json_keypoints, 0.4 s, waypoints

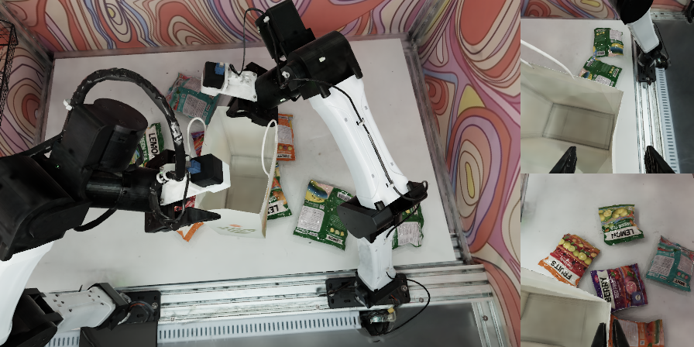R 347 -10 319, 5 68 -73, 100 -5 2, 4. L 160 25 397, 1 -73 -69, -100 -3 1, 50. Camera 31 -43 890, 31 -2 -95, -7 -100 0
{"right": {"points": [341.5, -92.3, 406.4, 335.4, -9.6, 318.9, 358.9, -10.8, 319.3]}, "left": {"points": [158.1, 112.1, 479.0, 124.7, 23.8, 397.0, 194.8, 25.7, 396.4]}}

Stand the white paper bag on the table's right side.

{"right": {"points": [341.9, -92.2, 405.9, 336.4, -9.6, 318.5, 358.1, -10.6, 318.8]}, "left": {"points": [151.3, 132.1, 475.6, 143.6, 40.7, 389.3, 213.2, 72.2, 383.6]}}
